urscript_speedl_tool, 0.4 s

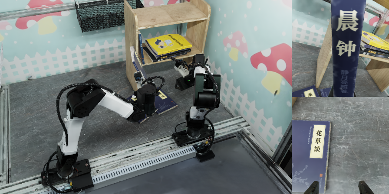R 199 899 1134, -37 76 54, 81 -2 58, 50. L 4 781 1005, -11 0 99, 93 -36 10, 9. Camera 1018, 1 66 75, 100 -1 0

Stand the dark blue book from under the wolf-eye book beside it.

speedl(in_tool([0.001, 0.000, -0.001, -0.01, 0.00, 0.00]), a=5) # right
rq_move(116) # right
speedl(in_tool([0.021, 0.091, 0.054, 0.03, 0.30, 0.42]), a=5) # left
rq_move(255) # left
